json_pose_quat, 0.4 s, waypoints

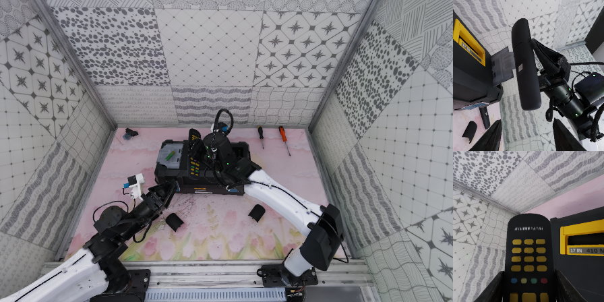R 370 26 315, 73 54 -41, 9 -68 -73, 50. L 228 98 293, 72 -69 9, -23 -12 97, 51. Camera -86 -51 896, 60 -4 -80, -3 -100 2
{"right": {"position": [0.370, 0.026, 0.315], "rotation": [0.382, -0.832, 0.122, -0.383], "gripper": 0.050}, "left": {"position": [0.228, 0.098, 0.293], "rotation": [0.636, 0.650, 0.187, 0.372], "gripper": 0.051}}

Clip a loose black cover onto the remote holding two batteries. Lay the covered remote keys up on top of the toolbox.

{"right": {"position": [0.418, 0.028, 0.265], "rotation": [0.129, -0.907, 0.072, -0.395], "gripper": 0.030}, "left": {"position": [0.275, 0.132, 0.276], "rotation": [0.469, 0.805, 0.006, 0.363], "gripper": 0.028}}
